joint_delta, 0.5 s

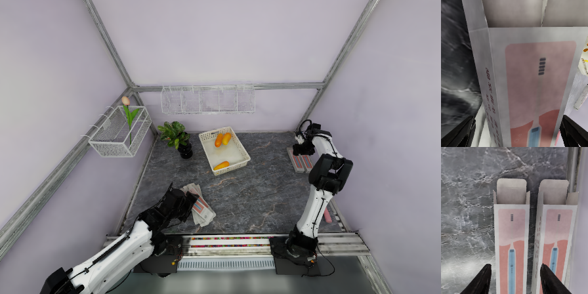R joints -19 133 119 -60 0 -21, 490 -480 76, 27 -10 -96, 0 -99 10, 56. L joints -32 43 15 -24 5 -87, 175 171 50, 45 -42 -79, 64 -46 61, 87. Camera -47 22 791, 64 1 -77, 1 -100 0

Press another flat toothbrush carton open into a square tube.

R500500500500500500499 L499504505498498499470
